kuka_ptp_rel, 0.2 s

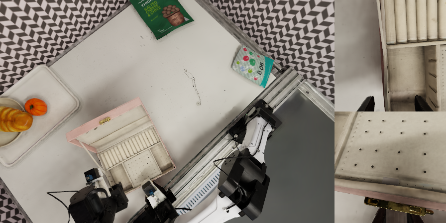R joints 95 140 110 -64 47 105, 85 154 32, 73 0 -68, -11 -99 -11, 21. L joints -20 49 37 -58 1 -3, 171 240 101, 31 -14 -94, -30 -95 4, 44. Camera 155 17 752, 13 -13 -98, -67 -74 1

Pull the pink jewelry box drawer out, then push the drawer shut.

R: PTP_REL {A1 -0.30, A2 -0.13, A3 -0.51, A4 0.60, A5 0.09, A6 -0.36}
R: GRIP(20.2)
L: PTP_REL {A1 0.57, A2 0.35, A3 -1.34, A4 1.64, A5 0.48, A6 0.41}
L: GRIP(44.1)
